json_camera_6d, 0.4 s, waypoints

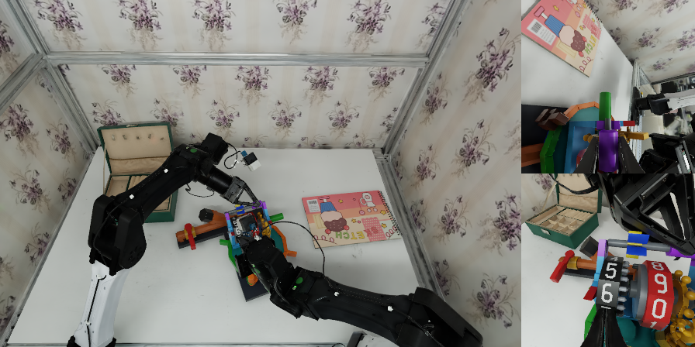R -49 176 792, -49 -31 82, 86 -34 38, 0. L -16 80 840, 84 52 19, 23 -2 -97, 17. Camera 867, 2 -65 -76
{"right": {"position": [-0.049, 0.176, 0.792], "rotation": [-0.158, -0.888, -0.432, 0.859, -0.340, 0.384], "gripper": 0.000}, "left": {"position": [-0.016, 0.080, 0.840], "rotation": [0.497, -0.856, 0.140, 0.233, -0.024, -0.972], "gripper": 0.017}}

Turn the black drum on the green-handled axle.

{"right": {"position": [-0.048, 0.159, 0.781], "rotation": [-0.115, -0.866, -0.487, 0.869, -0.326, 0.373], "gripper": 0.000}, "left": {"position": [-0.016, 0.080, 0.841], "rotation": [0.497, -0.856, 0.140, 0.234, -0.023, -0.972], "gripper": 0.000}}
